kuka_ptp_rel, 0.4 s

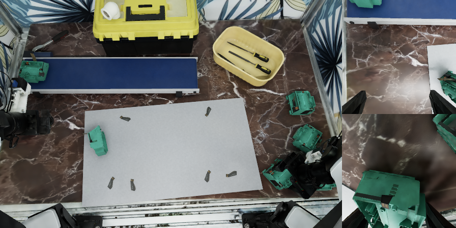R joints -37 72 29 -53 -16 12, 137 -347 27, 9 28 -96, -76 -60 -25, 74. L joints 23 75 57 -48 10 20, 289 395 143, 42 -1 -91, 0 -100 1, 92. Camera -4 6 871, 39 -1 -92, -2 -100 0

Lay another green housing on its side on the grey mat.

R: PTP_REL {A1 -0.23, A2 -0.08, A3 -0.04, A4 -0.41, A5 -0.14, A6 -0.37}
R: GRIP(57.3)
L: GRIP(92.5)
